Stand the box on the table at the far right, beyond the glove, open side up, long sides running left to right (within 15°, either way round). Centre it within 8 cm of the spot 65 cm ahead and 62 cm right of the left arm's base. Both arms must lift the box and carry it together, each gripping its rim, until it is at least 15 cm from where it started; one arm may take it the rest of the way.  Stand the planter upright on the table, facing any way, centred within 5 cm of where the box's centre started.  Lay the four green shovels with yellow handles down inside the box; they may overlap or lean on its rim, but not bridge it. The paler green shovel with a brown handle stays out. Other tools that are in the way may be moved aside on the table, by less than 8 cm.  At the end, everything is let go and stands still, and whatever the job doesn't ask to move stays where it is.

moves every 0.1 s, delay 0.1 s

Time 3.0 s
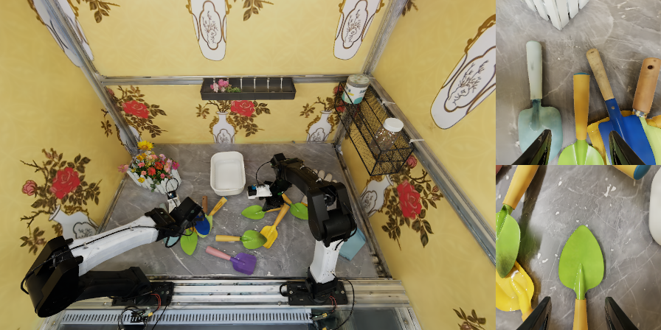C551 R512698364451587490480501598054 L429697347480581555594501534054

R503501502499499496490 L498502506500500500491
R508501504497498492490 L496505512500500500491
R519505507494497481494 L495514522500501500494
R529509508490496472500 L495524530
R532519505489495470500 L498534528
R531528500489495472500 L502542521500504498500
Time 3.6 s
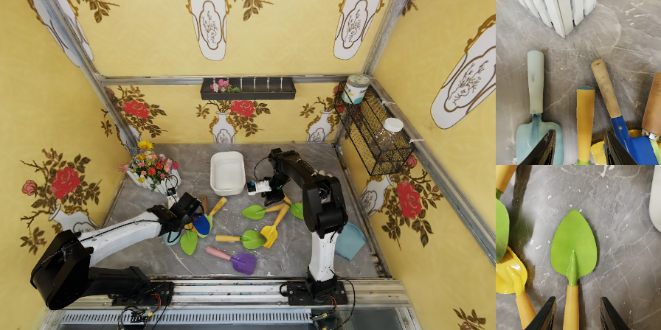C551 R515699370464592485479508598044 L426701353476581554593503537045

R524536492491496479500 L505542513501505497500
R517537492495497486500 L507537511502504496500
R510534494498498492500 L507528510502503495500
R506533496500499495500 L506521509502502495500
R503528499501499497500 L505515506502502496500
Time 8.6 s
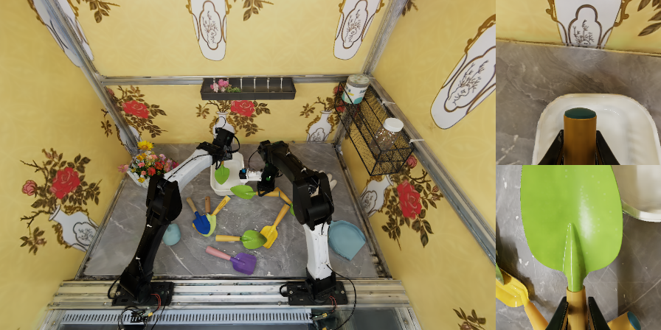C551 R511697377473595487514517598020 L464689429493573568600500510024

hold
hold
hold
L500507500
L499513501
L499528501
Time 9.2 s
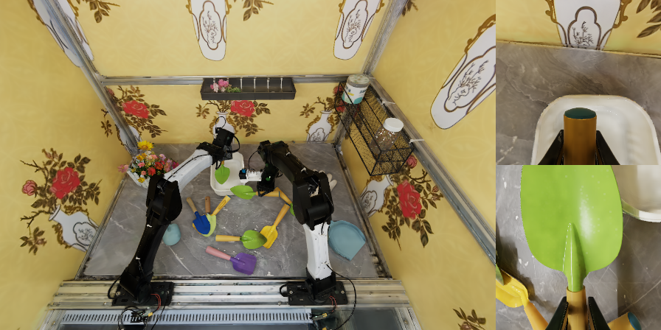C551 R511697377473595487514517598020 L465689430493573568600500510024

L499538502500499501490
L500545503
L502545504
L502536505
L502529504502498499490
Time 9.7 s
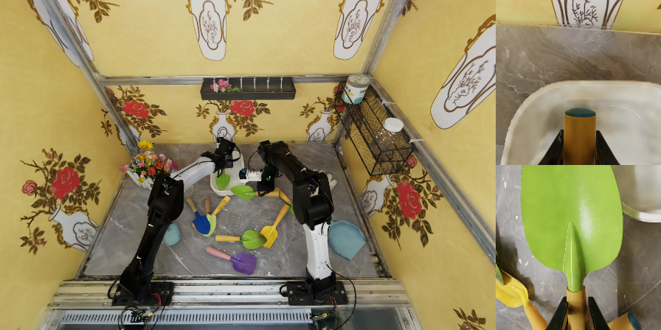C551 R511697377473595487514517598020 L464705429493574567600501509024

L502518503
L501507502
L501498501502498499516
L500495500502498500516
L500488494501498500514
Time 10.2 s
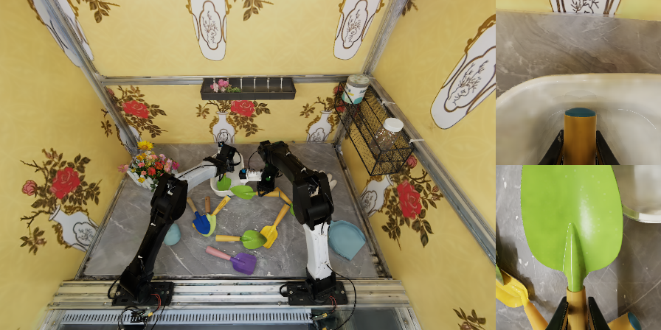C551 R511697377473595487514517598020 L465711430493574567600501509031

L501480489
L500464482
L498444478502498499500
R496494505501504501490 L492430465502499495500
R491489509501508501490 L489426454501499492500
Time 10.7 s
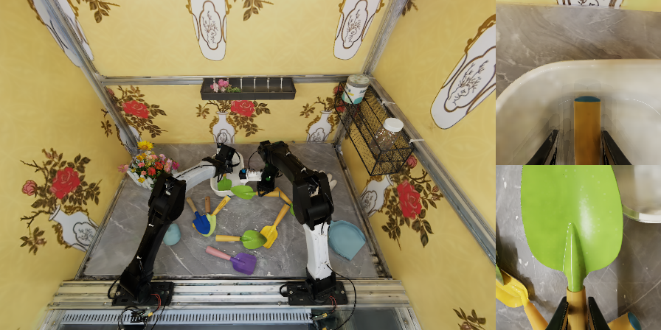C551 R511697377473595487514517597020 L463709426492575565599502510038

R480476521503518503490 L483446437498500489495
R471465530504528505490 L482466429496501486495
R465461536504538507490 L484486433495501487500
R463464537503545509490 L490492447497501488500
R461476539502550510490 L499489471501501490500
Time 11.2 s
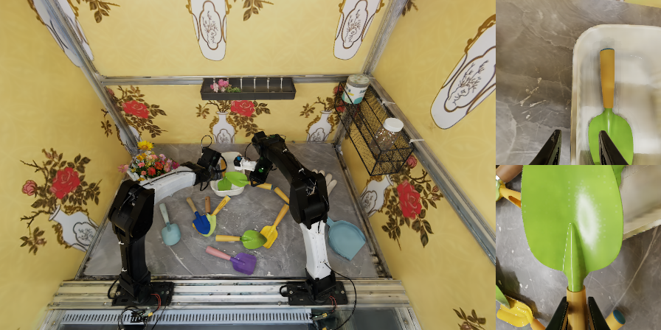C551 R504688386468595500537512592020 L453696402499579561599493510034

R459485544503553510490 L503487485502500492500
R459497550505553510490 L506485495503500494500
R459504554507552510490 L505485497503500495500
R464509553508547510490 L503486497503500496500
R468509552509542509490 L502486496502500497500
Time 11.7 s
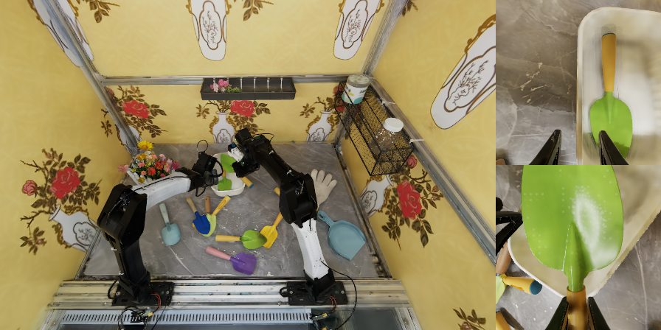C551 R490689397468593520580516558020 L453696397504580560599488510034

R476508545509532508490 L503485496502500497500
R481506539509524507490 L503484496503500497500
R489512529509516506490 L502487497502499498500
R492518524509510505490 L501493497
R494525519508506504490 L501500498
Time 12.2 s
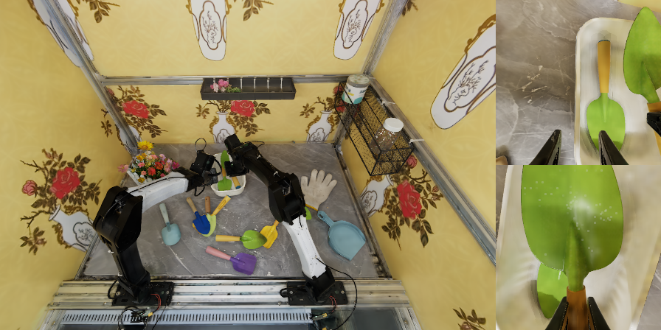C551 R483700405473591530593518531020 L453692396506578562598485510034

R493528517508504504490 L501503498
R492521518509503504490 L500503499
R492519517508503503490 L500503499
R493508516508502503490 L499502499
R494502514507502503490 L499502500
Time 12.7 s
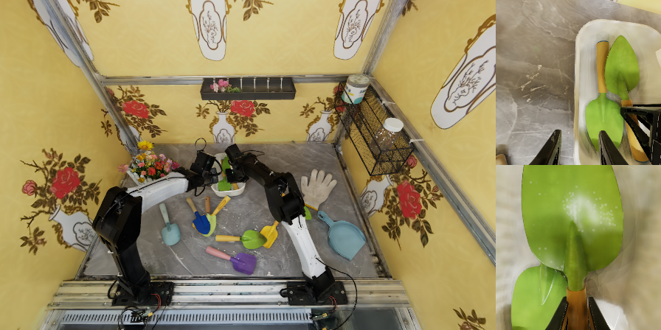C551 R482712406472590533594519529020 L453692396506578562598484510034

R497498511506502502517
R498496509505502501517
R501487505504502501514
R503477503504502501500
R508459502504503501500
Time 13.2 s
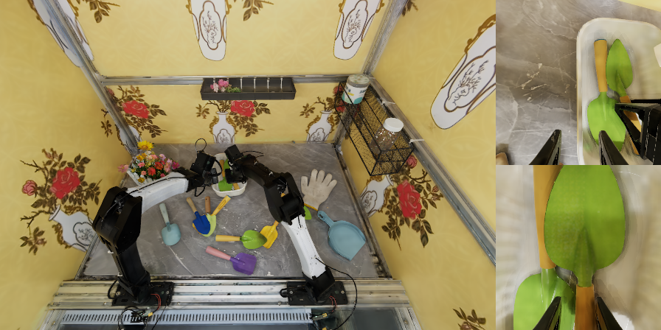C551 R481713407471589535594519529034 L453692396506579562598485510034

R511441502504504500500
R523431509506510500500
R532425518509514499500
R538441519509516499500
R544460522508517498500
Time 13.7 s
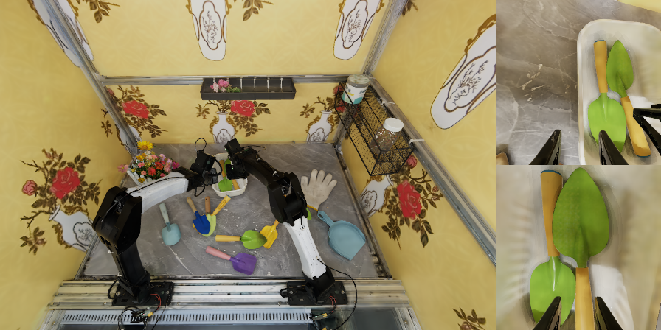C551 R485701406475590535596517524034 L453692396505578562598485510034

R534474517506514499500
R522480512505509499500 L500502500
R511480507505506500500
R507479506506504501500
R506479507506504501500
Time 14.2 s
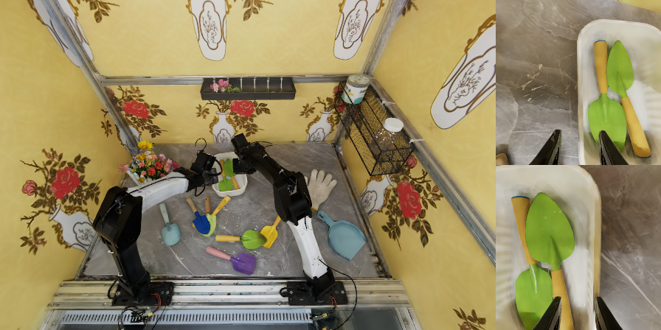C551 R493698409482590539598514514034 L453692396505578562598485511034

R506478507506503501500
R504477508506503502500
R503481507506502502500
R502488507504501501500
R502497505
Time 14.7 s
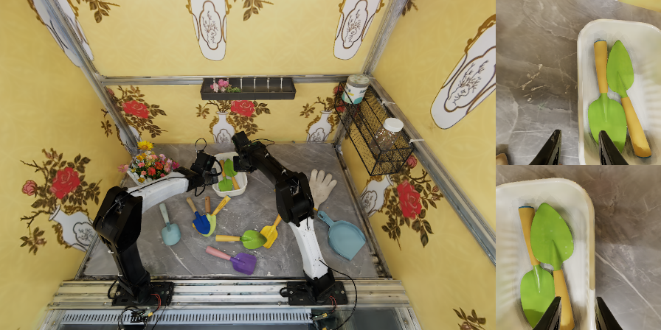C551 R494693410482588543598514512034 L453692396505578562598485511034

R501504503
R500505502
R499505501
R498504501
R499504501
R499505500
R499504500
R499504500
R499504500
R499505500
R499505500
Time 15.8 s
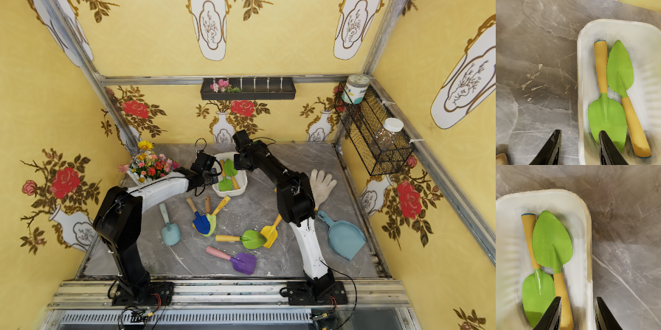C551 R495692411482588545598514512034 L453692396505578562598485511034

R499504500
hold
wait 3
R501504499 L502505500
R502509499 L503509499
R503521501500498500500 L506520501500499500500
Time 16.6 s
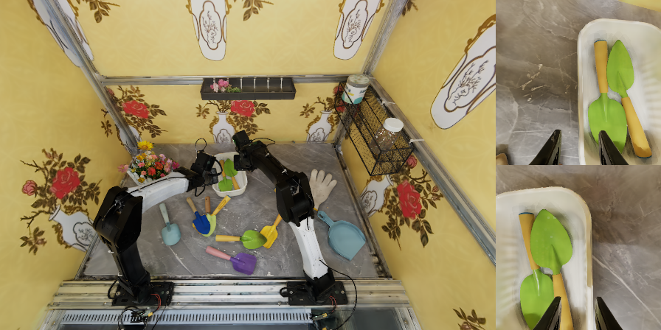C551 R495693411482588545598514512034 L453693396505579562598485511034

R505532501 L507528502501498499500
R503537506 L506535508
R499538511500498501500 L504536514
R496533512 L502526517
R496529508 L501516517502498498500
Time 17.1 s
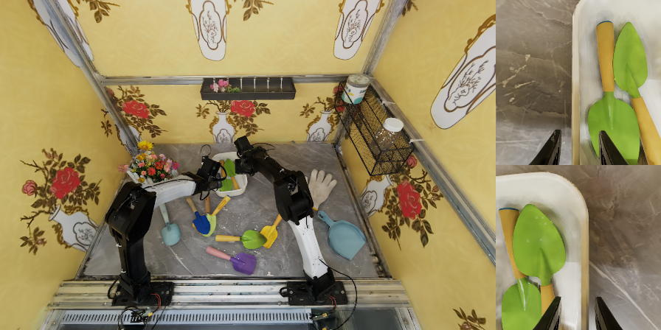C551 R495703413481588544598514514034 L456705397504580560598487511034

R498517504 L502503514503499498500
R499507503 L501495513504499497500
R500501502 L499496508503499498500
L498497506
L497498505
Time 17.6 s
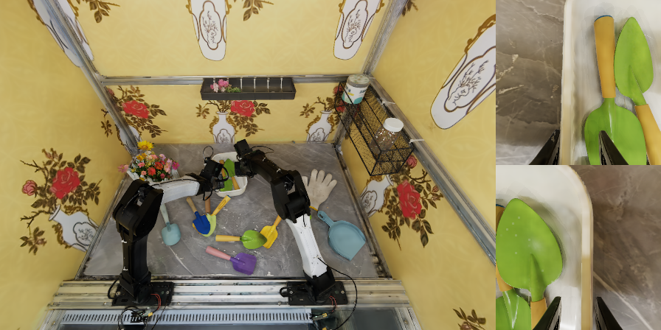C551 R494709415481588544598514514034 L457708400504579561598486511034

L497498505
R501502500 L497498504
R501502499 L498499503
R500502499
R500502498
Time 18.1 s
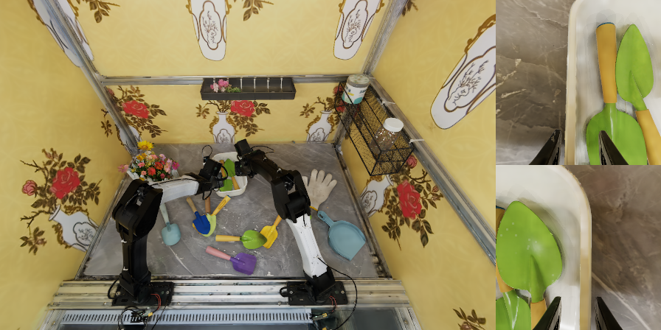C551 R494709415480588544598515515034 L456707401504578562598485512034

R501502498
R501502498
R501502498
R501502498
R500502498
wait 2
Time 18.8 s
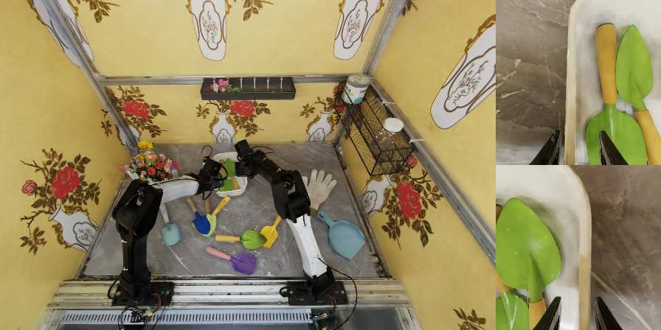C551 R495709415480588544598515515034 L456708401504578562598485512034

hold
R500500500500500500466 L500500500500500500466
R500500500500500500466 L500501500500500500466
R500500500500500500485 L500500500500500500485
R498499499 L503501499
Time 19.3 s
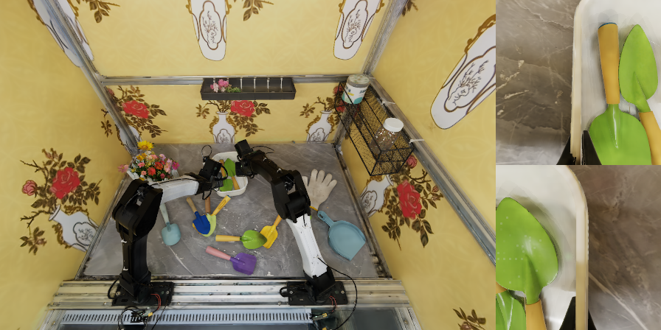C551 R495709415482588544598513514002 L456707401503578562598486513003

R498495499 L503497499
R498492498 L503493499
R500477497 L505479498
R502463497 L507465497
R510446496500502501499 L514449498501503499498
R516432495502504501499 L519436500502504499498
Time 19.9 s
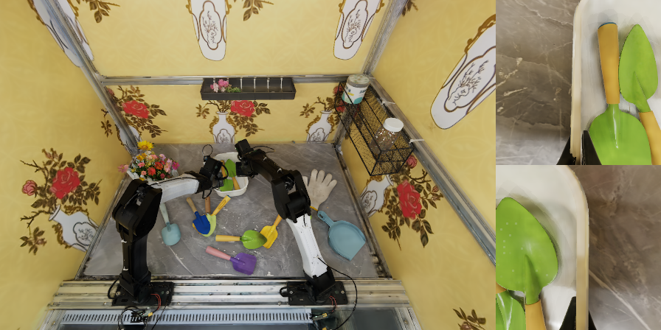C551 R497708414483589542598513513003 L457706401504580560598487512003

R529433489503509501499 L528437501503509499498
R540435484504514501499 L538440502504514498498
R548447480504518501499 L546452505504518497498
R552461479503521501499 L550466507503521497498
R554475480502523501499 L554480510502523497498
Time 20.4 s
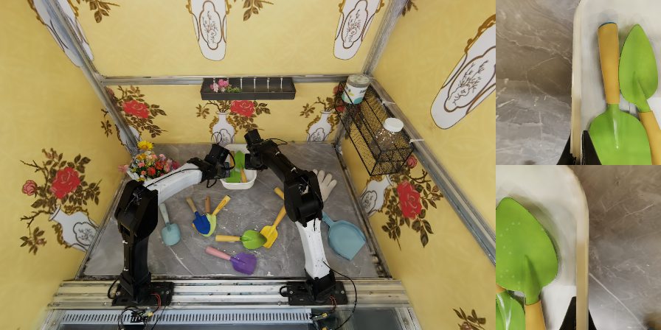C551 R510692410489589544599513498003 L469690403512580559599487497003

R553482482502523501499 L557487511502524497498
R551481484503522501499 L556486511502523498498
R550477485505521501499 L557482510503521497498
R540474489506516501499 L549480508504517497498
R531475492506512500499 L539481505504512497498
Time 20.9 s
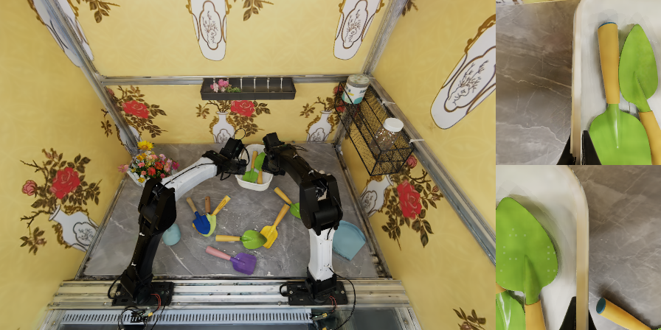C551 R532692402503590543595512470003 L491690406529581551594486470003

R515477496505506501499 L522484502503507497498
R506480499505503501499 L512486501503504498498
R501481499505502501499 L507487500503502498498
R500480499505501501499 L506486501503502498498
R500480500505501501499 L506486501503502498498
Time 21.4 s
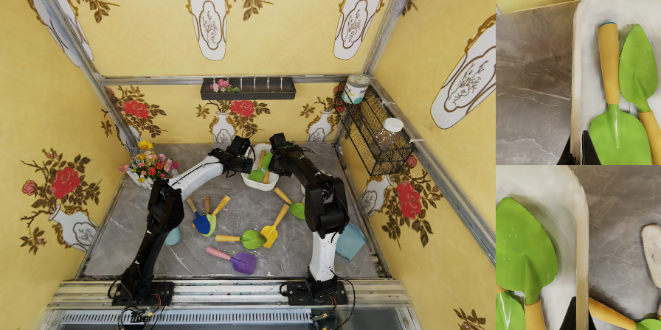C551 R538691400506590544593511464003 L497689407532581549592485464003

R500479500505501501499 L506485501503502497498
R500481500504501501499 L506487501503501497498
R499485500503500501499 L503491501
R498488501503500501499 L501494500
R496490502503499502499 L499495500
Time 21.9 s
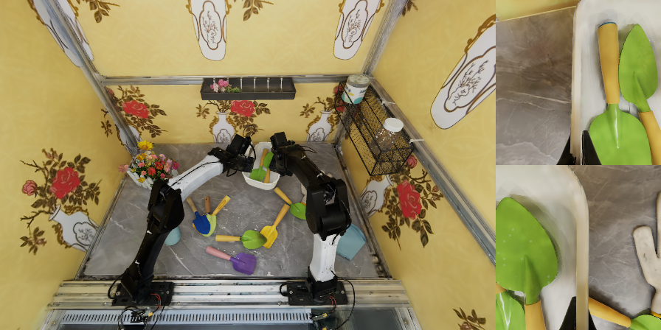C551 R540688400508589545592511462003 L498687408535579550591484461003

R496492502502499502499 L498496500
R496493503502499502499 L498497500
R496495503502499502499 L498499499
R496496503501499502499
R496497503
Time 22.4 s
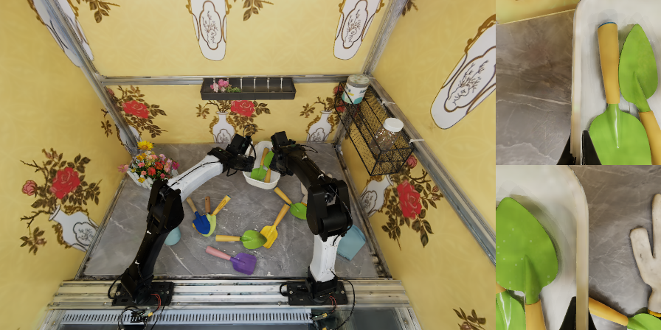C551 R540687400509588546592511462003 L499685408536578551591484461003

R496497503
R496497503
R497497503
R497498503
R497499502 L500502500
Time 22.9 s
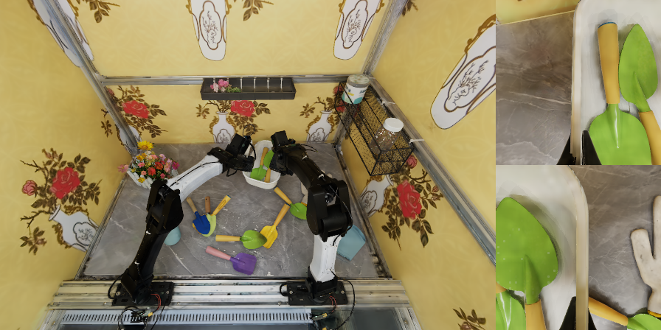C551 R540686400508588547592511463003 L499685407535578551591484462003

R497500502 L500503500
R497500502 L500503500
R498501502 L500503500
R498501502 L500504500
R497501502 L500504500
R498501502 L500504500
R498501502 L500504500499501501534
R498501502 L500504500499501501534
R500501502 L499502498499500501523
R504502502 L497500495
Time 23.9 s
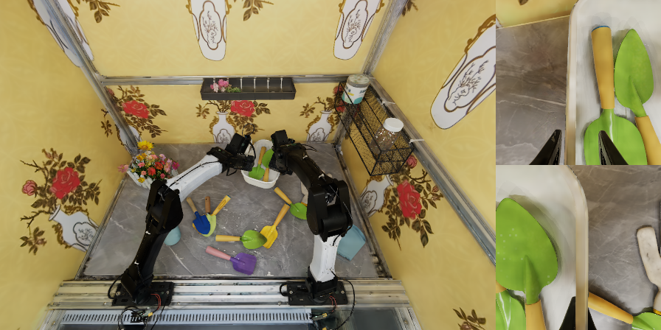C551 R538686400505588546592514463003 L499684408536577552591484462034

R504502502 L493491488
R504502502 L489481481
R508502504501503498499 L481472474498501502500
R514502506502505497499 L475462470
R526505508501512497499 L459464472499501502500
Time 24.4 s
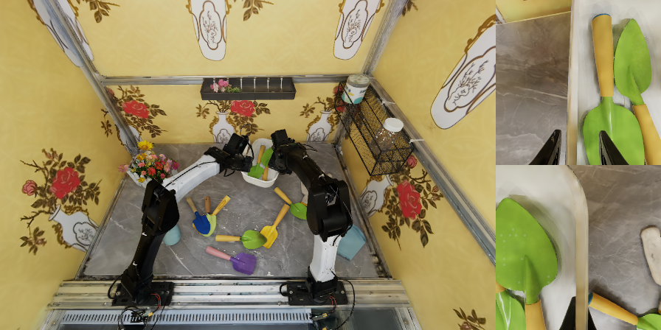C551 R537685401502588548591518463003 L496682404535579551591484463034

R536508510500518496499 L444470476499501503500
R547511512500528496499 L427484483499500505500
R557513515501537496499 L414499486497500508500
R567514515501545495499 L402515487494499513500
R564515512501546495499 L407515489494501512500
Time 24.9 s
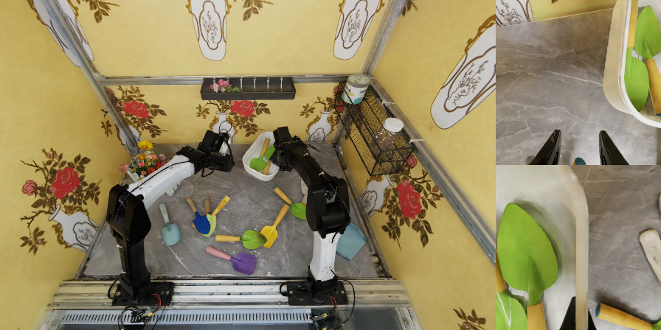C551 R543684406508586551580525446003 L472673398533579551592484465035

R550517509499544496499 L419507487496504510500
R543521506497544497499 L424502484497505509500
R543523507496543497499 L424501484497506509500
R548525506496544496499 L423502484497506509500
R552532506495540495499 L424505484497506508500
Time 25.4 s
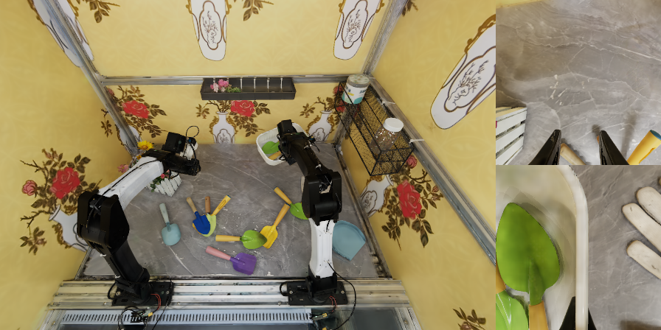C551 R553685416526584548542535416003 L436679397521585548595492471035

R554539507493537494499 L425507483496506507500
R550549503491528493499 L440505483497507506500
R545557499489520491499 L454502485498508505500
R535560488486513490499 L478499486498509503500
R527556487486508489499 L493496488499508502500
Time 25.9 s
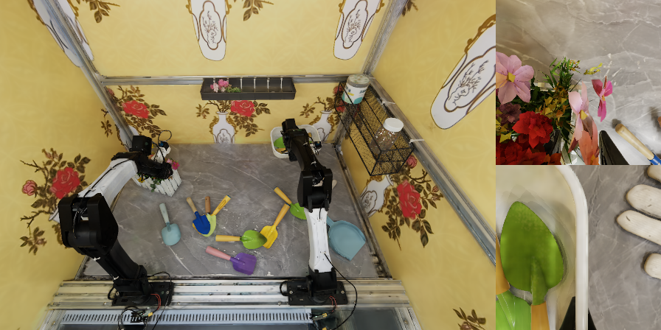C551 R563697425536585538509538408003 L407682395514588545596498473035

R522545486487505489499 L503495490499507501500
R521536488489503489499 L504495491499505500500
R521525489491502489499 L503495491499504500500
R521519489492502489499 L503495491499503500500
R521515488493502489499 L502495492
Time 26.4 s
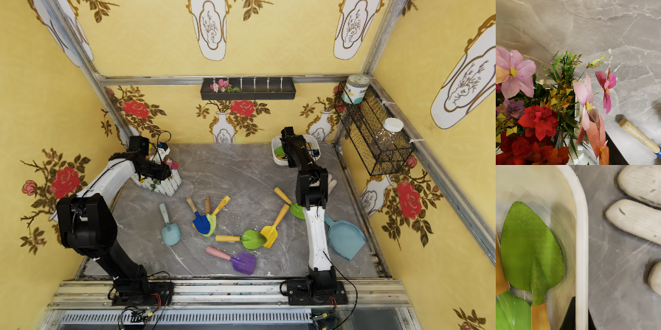C551 R564709425537588531506531405003 L407682394516588544595499468035

R521514487492502489499 L501496494
R521513486492502489540 L501500496
R521511484491502489540 L501503498
R518505481491502489529 L500503500
R515499476490502489505
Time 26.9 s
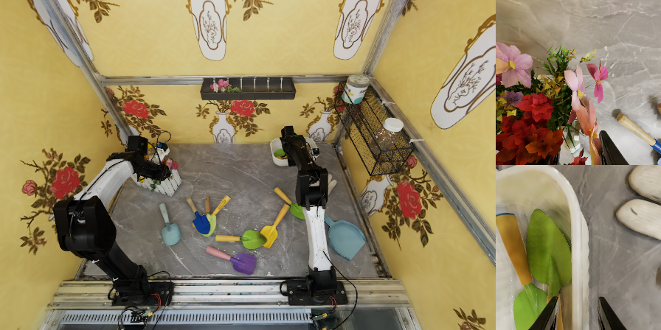C551 R564708427537586535505536407041 L407681392517589543594499466035

R508487472491502489500
R501473469494502489500
R496464462494499488500
R490464456493496487500
R491478450487485484500
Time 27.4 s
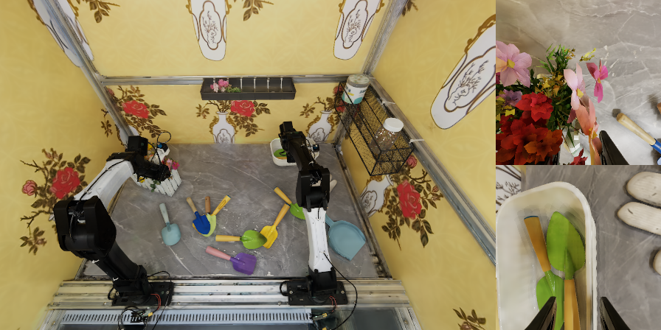C551 R560697426538583541505542409044 L407681392517589543594499466035

R494493446483476481500
R499507445478463477500
R499513448476454475500
R497514454475447474500
R495516457475444474500
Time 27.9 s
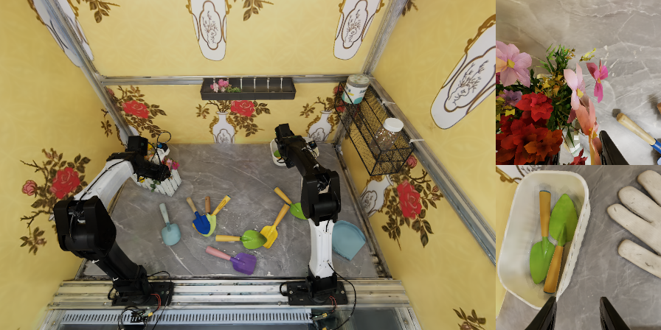C551 R554687412532582547540533415044 L407681392517589543594499466035

R494518457475441474500
R495521456474440474500
R495522454474440474509
R495523454474440474509
R495525451474440474505
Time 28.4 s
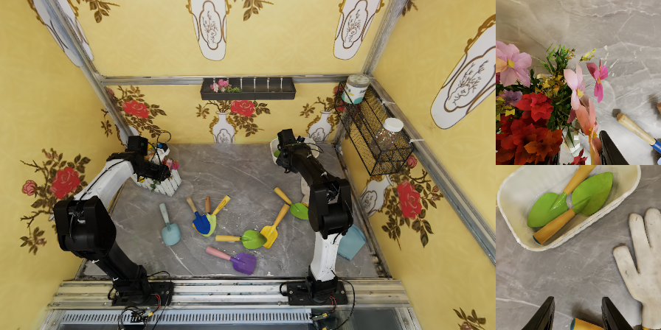C551 R549685404516584551590509457050 L407681392517589543594499466035

R495526448473439474500
R494530442472439474500
R493533437471439474500
R495540436472445475500
R497544437474451477500
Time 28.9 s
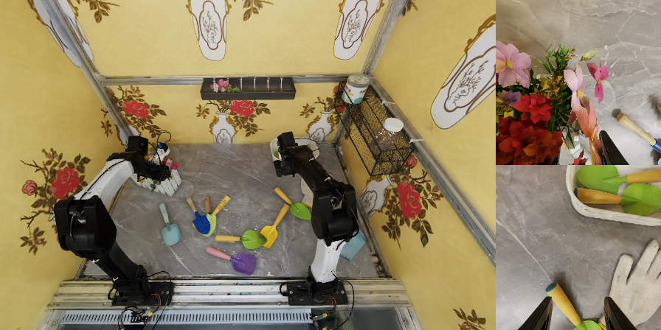C551 R541685397502589545596486524052 L407681392517589543594499466035

R503543446478465481500
R508538455481476484500
R512530465484485487500
R514524469486491489500
R514523470487494490500
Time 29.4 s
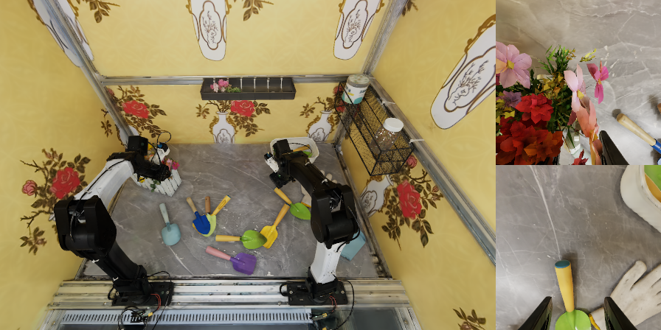C551 R537691390500593536581479555052 L407681392517589543594499466035

R514523470487495491500
R514523470487496491500
R515523470487496491500
R513519473488497492500
R511513480491498494500
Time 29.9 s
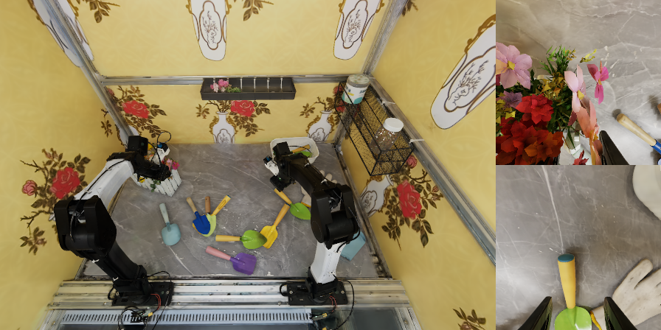C551 R538695387501595532578479559052 L407681392517589543594499466035

R508506487494499495500
R505504492496500497500
R503502496
hold
hold
